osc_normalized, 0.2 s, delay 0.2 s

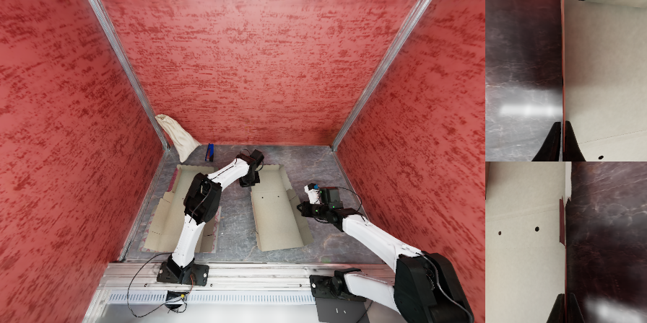R 297 -189 61, 44 43 -79, 16 -90 -41, 2. L 414 55 48, 17 -10 -98, 20 -97 13, 2. Camera -43 67 800, 63 4 -77, 8 -100 1

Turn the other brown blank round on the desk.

[0.000, 0.001, -0.005, 0.000, 0.000, 0.000, 1.00, 0.001, 0.001, -0.007, 0.000, 0.000, 0.000, 1.00]
